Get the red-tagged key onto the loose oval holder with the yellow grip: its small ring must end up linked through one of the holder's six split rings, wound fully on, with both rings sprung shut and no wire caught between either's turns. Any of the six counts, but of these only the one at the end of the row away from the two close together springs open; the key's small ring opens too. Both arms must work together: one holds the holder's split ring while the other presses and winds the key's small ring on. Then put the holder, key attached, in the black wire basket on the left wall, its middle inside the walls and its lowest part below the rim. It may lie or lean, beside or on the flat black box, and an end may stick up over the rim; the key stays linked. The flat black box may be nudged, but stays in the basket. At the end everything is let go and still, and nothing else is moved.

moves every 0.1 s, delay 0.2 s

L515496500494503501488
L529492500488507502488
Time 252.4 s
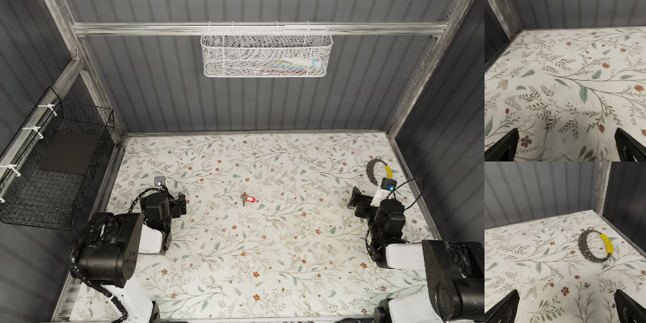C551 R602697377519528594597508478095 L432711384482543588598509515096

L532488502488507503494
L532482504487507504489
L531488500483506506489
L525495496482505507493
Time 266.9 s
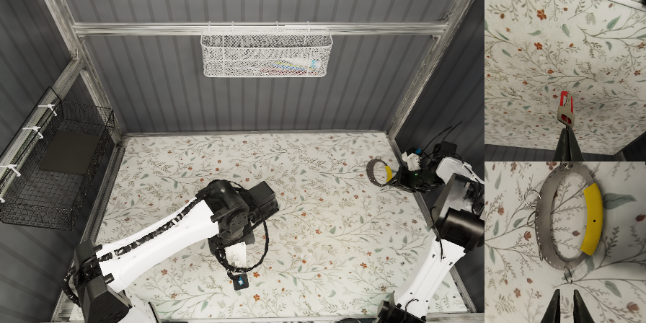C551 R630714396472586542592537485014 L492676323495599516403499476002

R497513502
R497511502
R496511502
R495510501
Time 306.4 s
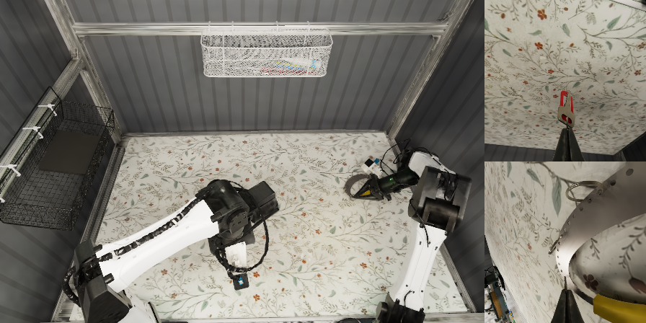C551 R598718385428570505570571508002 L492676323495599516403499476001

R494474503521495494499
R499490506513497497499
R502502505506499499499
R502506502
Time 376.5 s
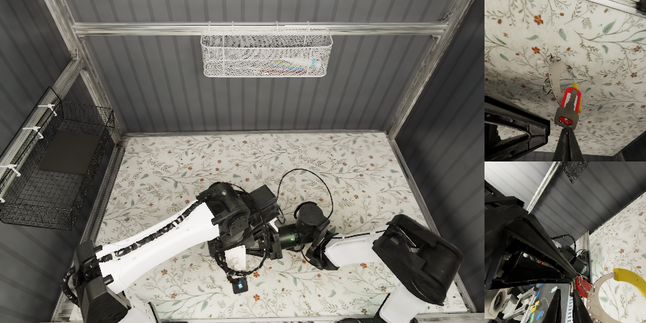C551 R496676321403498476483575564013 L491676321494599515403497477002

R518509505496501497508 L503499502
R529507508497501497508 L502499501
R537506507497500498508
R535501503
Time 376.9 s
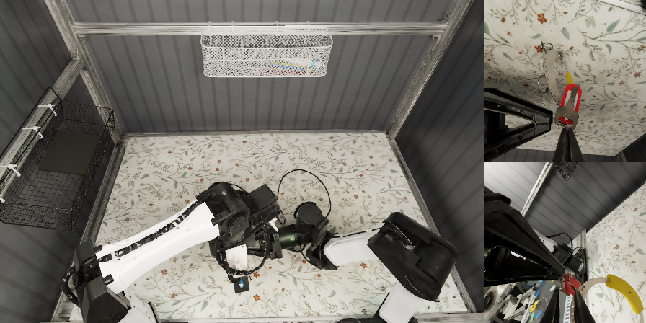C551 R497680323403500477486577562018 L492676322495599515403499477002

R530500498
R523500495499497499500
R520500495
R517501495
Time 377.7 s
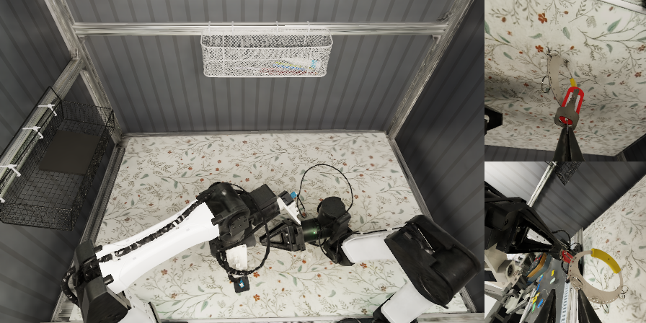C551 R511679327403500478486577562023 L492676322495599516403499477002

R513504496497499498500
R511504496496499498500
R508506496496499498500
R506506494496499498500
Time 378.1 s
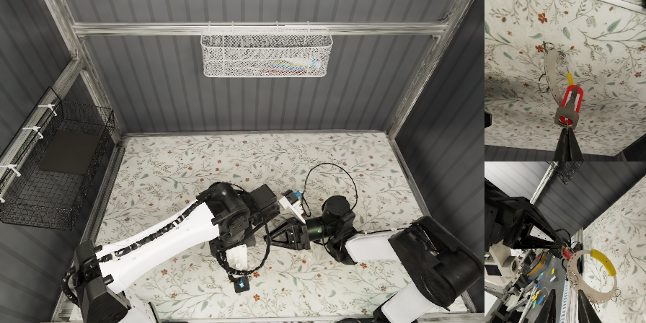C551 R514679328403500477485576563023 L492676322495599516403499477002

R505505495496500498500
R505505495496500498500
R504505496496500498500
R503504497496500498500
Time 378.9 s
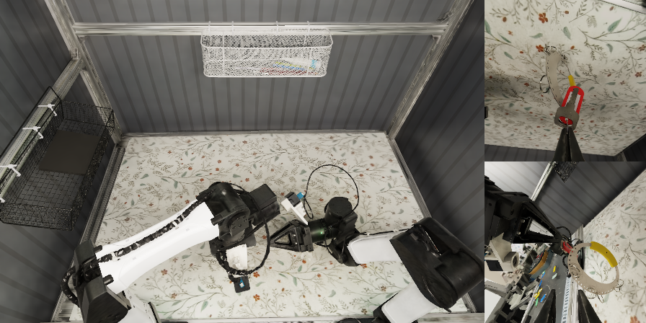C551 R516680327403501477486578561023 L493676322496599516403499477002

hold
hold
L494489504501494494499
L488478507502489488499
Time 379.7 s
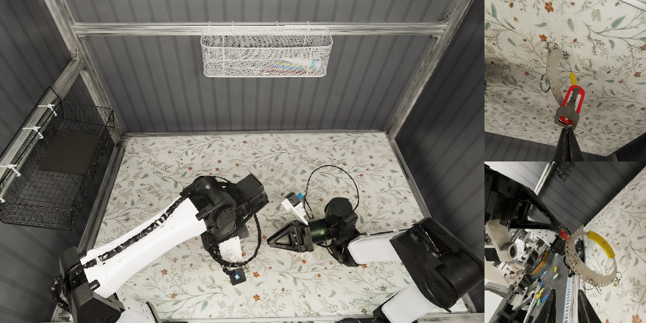C551 R516680326403501477486579560023 L488671325503598519406509467002

L486463509505484478499
L487462510506484478499
L487460511508485477499
L488457512510485476499
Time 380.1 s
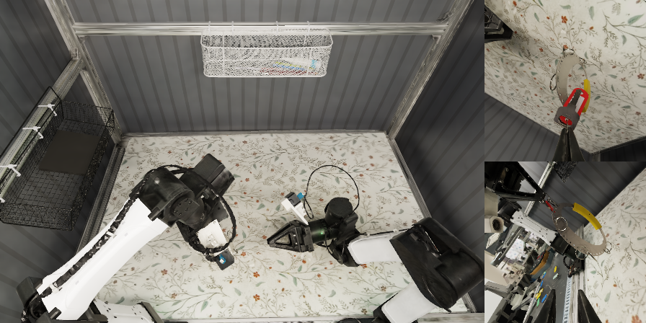C551 R516680326403500477486579560023 L481658329518595527417529452002

L489456514512485476499
L490454516514486475499
L490452518515487476499
L490449519517487476499
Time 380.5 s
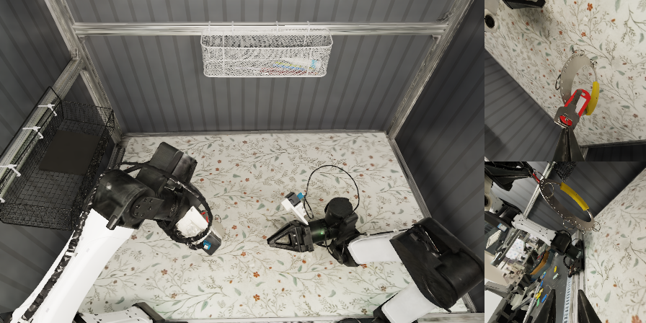C551 R516680326403500477486579560023 L474647332529587540434548442002

L490446520519488476499
L490445521521489477499
L485445520522487479499
L482444519522486481499
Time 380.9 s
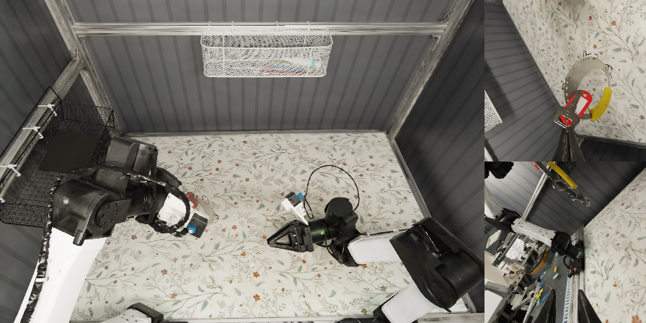C551 R516680326403500477486579560023 L466635336535575556454566440002

L476445517521483483499
L472446516521482485499
L469447514521481487499
L467447513521481488499
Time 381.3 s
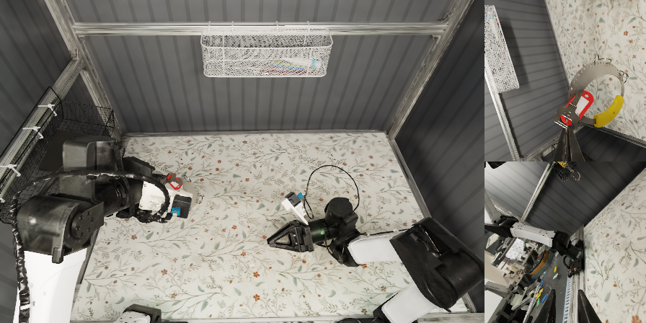C551 R516680326403500477486579560023 L457624340532561572475579444002

L466446513522481489499
L465445513523481489499
L465444513524481491499
L464442513525481492499
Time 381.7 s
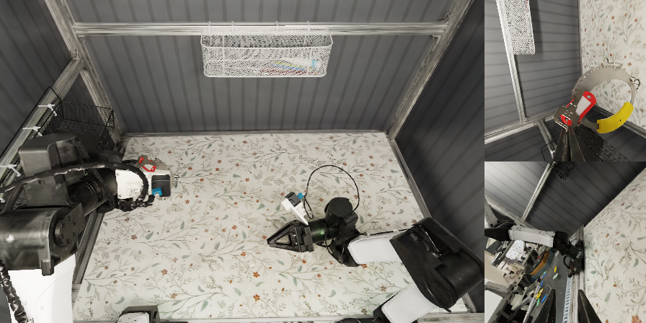C551 R516680326403500477486579560023 L444614342517549585495587451002

L463440512526481493499
L460439512526480494499
L458446511524481495499
L455453509522481496499
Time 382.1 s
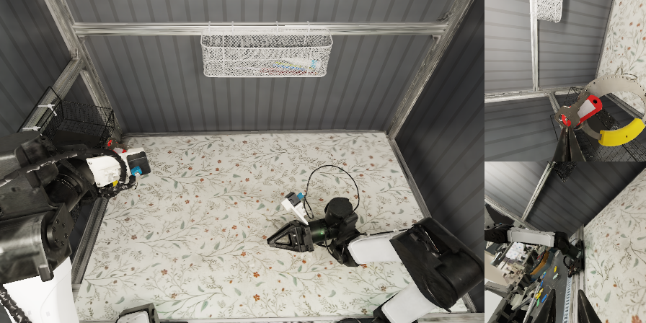C551 R516680326403500477486579560023 L432603343499535594511593465002

L460461507519484497499
L461467504517486498499
L460472502515487498499
L457476501513486498499
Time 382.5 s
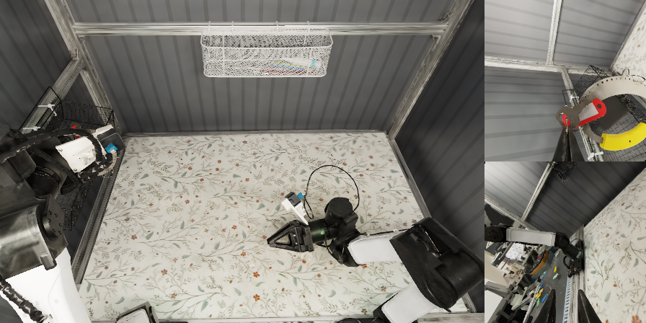C551 R516680326403500477486579560023 L418596344480525595522595479002

L457479502512487498499
L457481502512487498499
L456480501512486498499
L458487500510487497499
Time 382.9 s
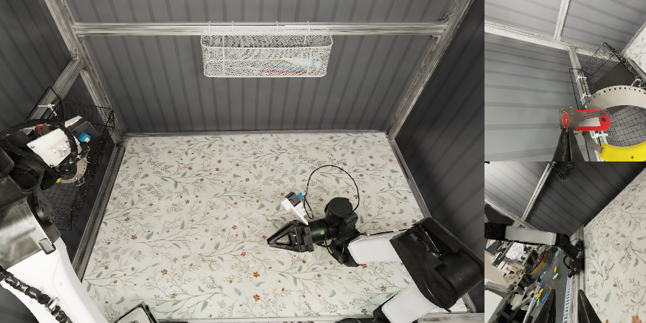C551 R516680326403500477486579560023 L404595343464523590529595488002

L458496499508488496499
L460499497507488496499
L471509497505492495499
L480518499503495494499
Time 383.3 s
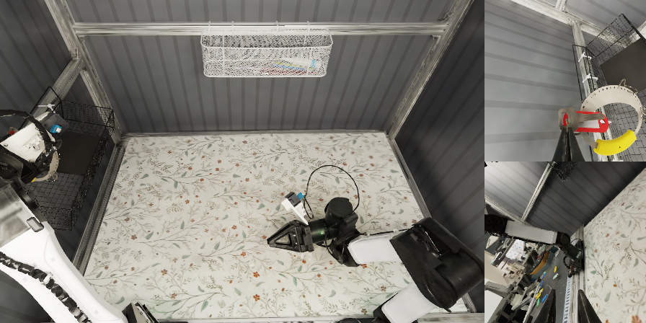C551 R516680326403500477486579560023 L390599343452527583539592493002

L485527500501498493499
L491517500502499496499
L496515502502500496499
L501518505501500494499
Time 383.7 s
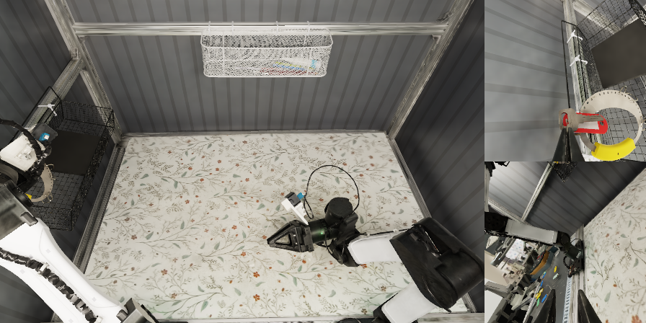C551 R516680326403500477486579560023 L382610341449537578550586491002

L501521506500500493499
L500520519499501493499
L498517530499502493499
L495514535500501494499
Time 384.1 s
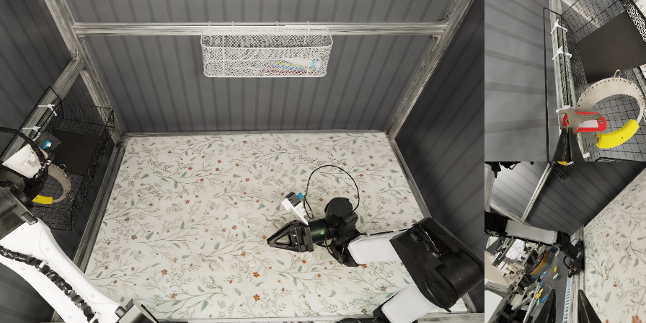C551 R516680326403500477486579560023 L382618341452545575557581488002

L491515536500500494499
L492511536501499495499
L493505534503499497499
L494506533503499497499
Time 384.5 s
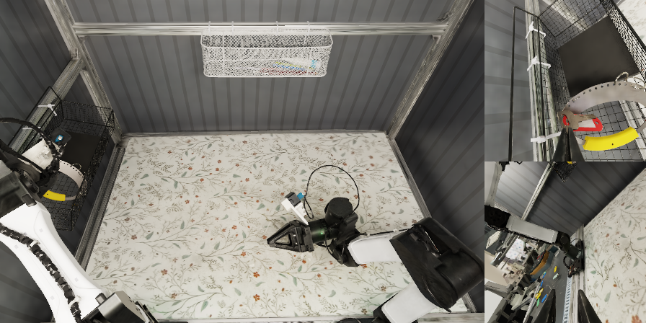C551 R516680326403500477486579560023 L383628352460555573565573480002

L495509529503499496499
L497511526502500495499
L498512522502500495499
L500510519502500495499
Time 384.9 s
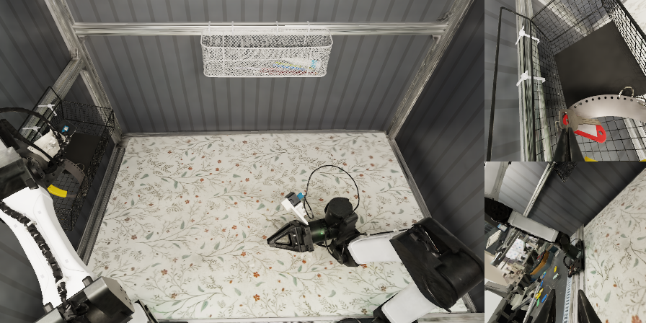C551 R516680326403500477486579560023 L381632360461558572567571479002

L501508516502501496499
L501506514503501497499
L500506513502501497499
L501507514502501497499
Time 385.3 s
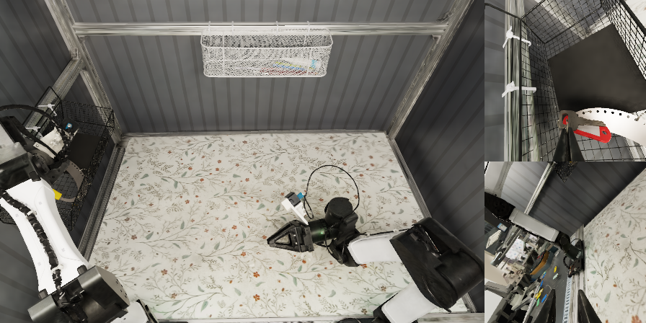C551 R516680327403500477486579560023 L380636365464560571570568478002

L501508514502501497499
L502508514502501497499
L502507512501501497499
L501506510501501497499
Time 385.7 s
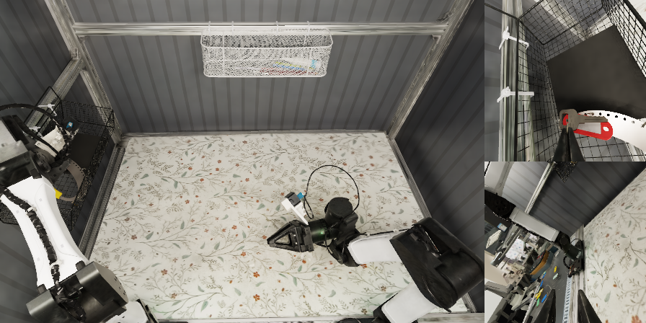C551 R516680327403500477486579560023 L380637367464560571571567478002

L501504507
L502501506502501498499
L502497506504501499499
L501495507505501500499
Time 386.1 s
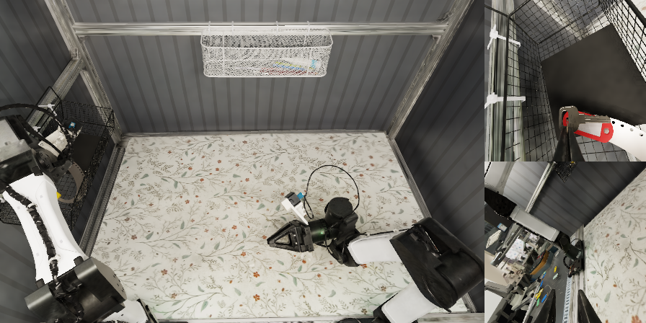C551 R516680327403500477486579560023 L380640368466563570572565477002

L500495506504501500499
L499496506504501501499
L499497504503500501499
L499498503
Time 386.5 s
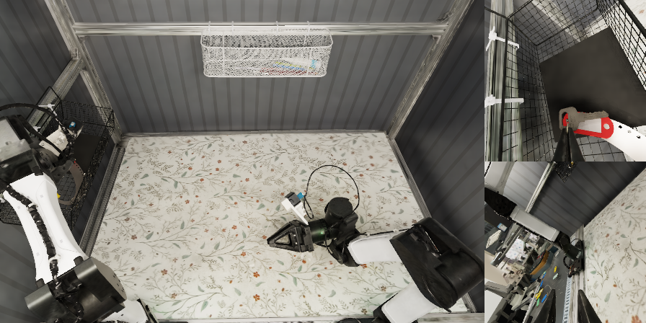C551 R516680327403500477486579560023 L381640369467562571573565477002

hold
L499498500
hold
hold
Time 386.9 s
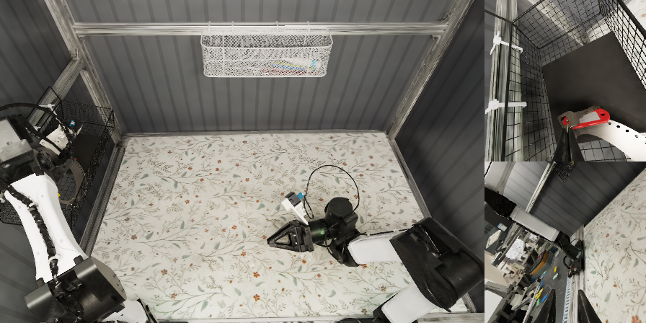C551 R516680327403500477486579560023 L381639370467561572573565478002

hold
hold
hold
hold
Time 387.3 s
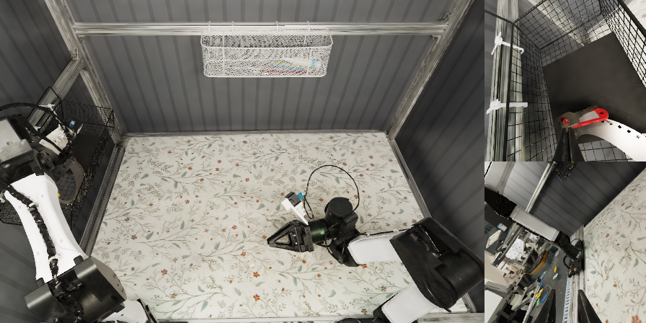C551 R516680327403500477486579560023 L380639370467560572572566479002

hold
L499504501
L497509503
L496511504
L495509505
L496504504501500501518
L497502503500500501518
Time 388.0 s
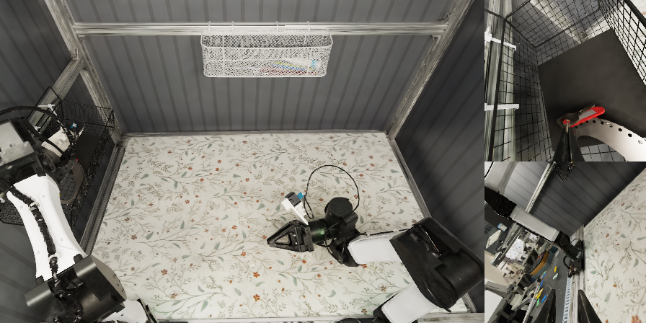C551 R516680327403500477486579560023 L380642370467561572573565478002

L498502502500500500514
L499502501
L498502501
L499502501
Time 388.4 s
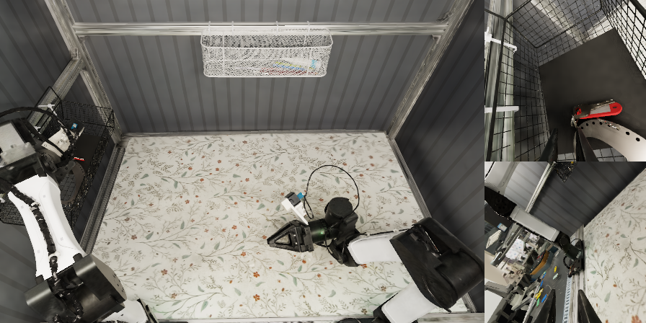C551 R516680327403500477486579560023 L380642371466560572572566479018

L500501499
L501500498
L505486489
L510473481
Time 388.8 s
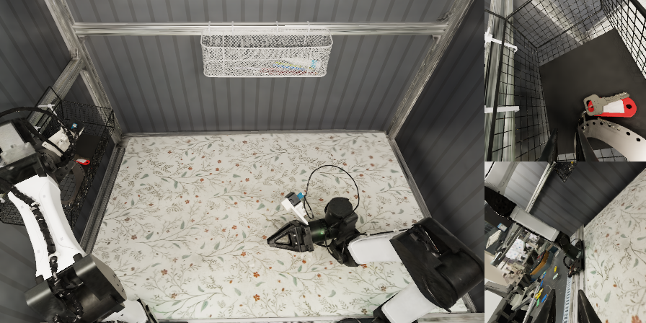C551 R516680327403500477486579560023 L380642371466560572572566479018

L519461473501502502500
L524453468502503504500
L533457465503504506500
L537461465503506507500
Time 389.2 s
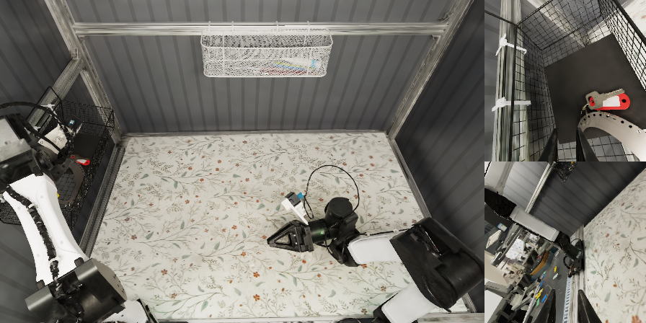C551 R516680327403500477486579560023 L382636368466560573572566479018

L540466467503506508500
L540469470503507509500
L533476475502506507500
L524482479500504506500
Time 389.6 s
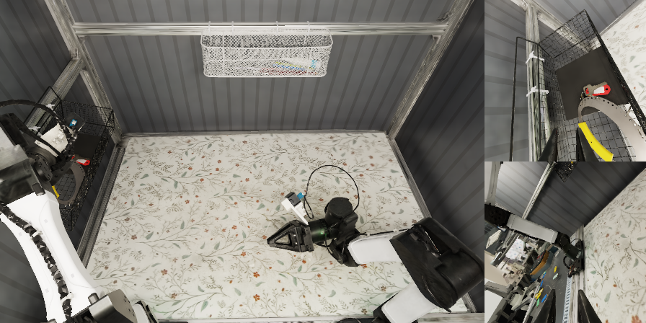C551 R516680327403500477486579560023 L392623358466552578565573480018

L513491486499501504500
L505496492498500503500
L502498494
L500498494
